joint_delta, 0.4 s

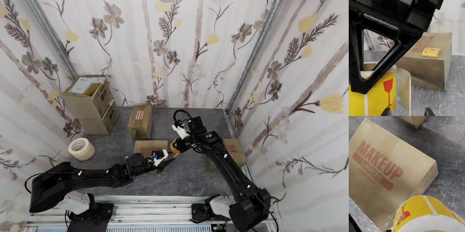R joints 22 73 71 -55 -25 -4, 265 -116 235, 29 58 -76, 61 -73 -32, 19. L joints -60 87 37 45 3 9, 208 -92 212, 42 -90 -10, -90 -40 -16, 30. Camera -111 -86 883, 67 -2 -75, 0 -100 3

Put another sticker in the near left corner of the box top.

R500500500500500500481 L497535531503496512501
